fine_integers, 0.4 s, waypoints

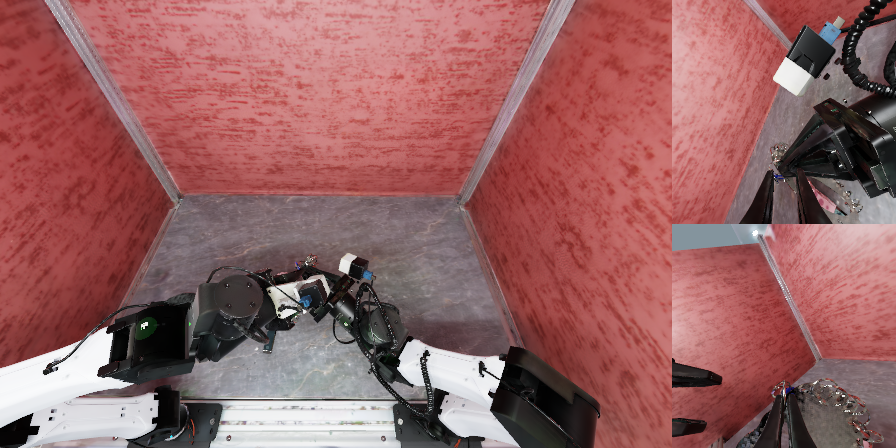R 236 -4 291, 63 72 28, 75 -48 -45, 2. L 195 0 338, 72 -56 -41, -66 -37 -66, 16. Camera -53 -61 798, 64 -1 -77, 0 -100 1
23556,-438,29115,-14269,-2678,-15188,221,19512,7,33786,-19167,17164,-16574,1599

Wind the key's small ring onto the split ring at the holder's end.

22734,-861,31201,-13116,-2479,-16128,0,21952,2257,33344,-20053,15642,-14522,1704
